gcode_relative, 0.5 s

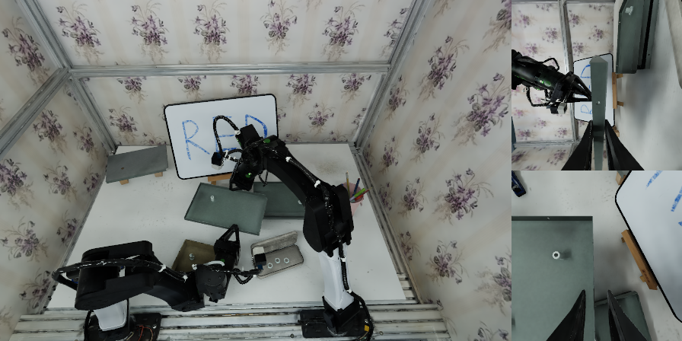R 385 -7 173, 15 50 -85, 97 -26 2, 25. L 232 -13 146, 97 -25 -1, -1 2 -100, 12. Camera -146 -66 863, 65 -2 -76, -2 -100 0

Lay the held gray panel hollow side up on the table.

T1 G91 G1 X-3.8 Y-2.6 Z-12.8 A-0.8 B0.9 C0.1 S25.6
T2 G91 G1 X0.0 Y0.0 Z0.0 A0.0 B0.0 C0.0 S0.0
